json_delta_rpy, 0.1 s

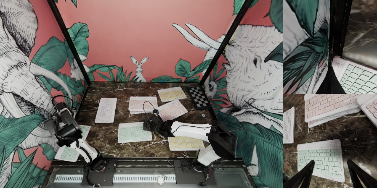R 239 -5 72, 49 32 -81, 0 -93 -37, 80. L 251 584 30, 5 37 -93, 5 -93 -36, 0. Camera -132 60 869, 64 -1 -77, 0 -100 1

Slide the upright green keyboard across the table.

{"left": {"position": {"x": -0.7, "y": 2.5, "z": -0.9}, "rotation": {"roll": 0.3, "pitch": 0.2, "yaw": -0.6}}}
